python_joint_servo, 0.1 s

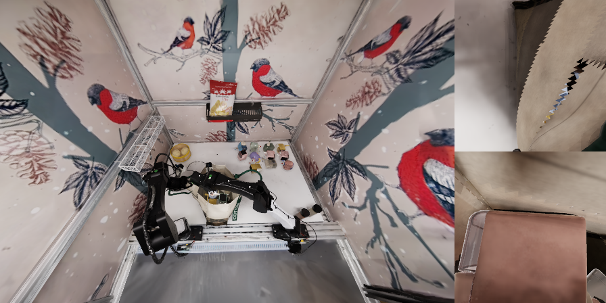R joints 69 140 134 -67 35 58, 282 154 126, 61 0 -80, 8 -100 6, 78. L joints 21 70 58 -72 37 17, 223 281 174, 26 -53 -81, -5 -84 54, 10. Camera -120 59 884, 65 -1 -76, -2 -100 0
right.servo_j([1.213, 2.443, 2.333, -1.175, 0.609, 1.005])
right.gripper.move(0.078)
left.servo_j([0.359, 1.227, 1.010, -1.265, 0.643, 0.305])
left.gripper.move(0.010)

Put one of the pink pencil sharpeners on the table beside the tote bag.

right.servo_j([1.239, 2.347, 2.401, -1.263, 0.652, 1.026])
right.gripper.move(0.038)
left.servo_j([0.361, 1.229, 1.010, -1.277, 0.645, 0.323])
left.gripper.move(0.005)
